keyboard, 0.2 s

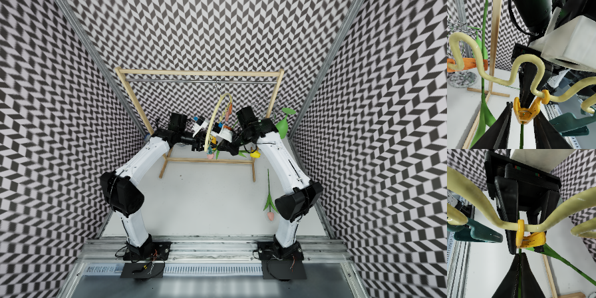R -21 485 402, -74 65 14, 18 0 98, 4. L -47 471 416, 97 18 -15, -8 -33 -94, 34. Camera 795, -1 77 63, 100 1 0

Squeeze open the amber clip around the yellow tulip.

R> a1 s1 x4 L> r1 w1 i4 z17
